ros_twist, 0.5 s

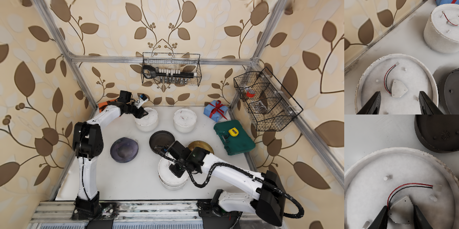R 168 -90 132, 24 29 -93, 78 -62 0, 35. L 547 105 150, 47 -57 -67, -77 -64 0, 54. Camera -117 -52 863, 66 -3 -75, -3 -100 2

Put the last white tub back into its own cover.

right_twist: {linear: {x: 0.004, y: 0.004, z: -0.039}, angular: {x: 0.03, y: -0.02, z: 0.00}}
right_gripper: {position: 0.020}
left_twist: {linear: {x: 0.000, y: 0.000, z: 0.000}, angular: {x: 0.00, y: 0.00, z: 0.00}}
left_gripper: {position: 0.054}
